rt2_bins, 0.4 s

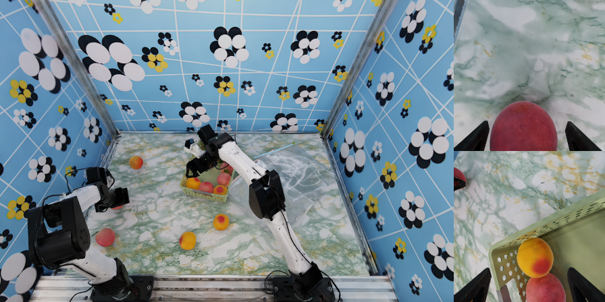R 416 90 113, -1 57 -82, 73 -56 -40, 80. L 314 422 35, 34 13 -93, 35 -94 0, 82. Camera -118 -50 904, 63 1 -77, 1 -100 0

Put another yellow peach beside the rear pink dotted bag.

0 122 136 106 126 130 132 34 128 128 128 128 128 128 28
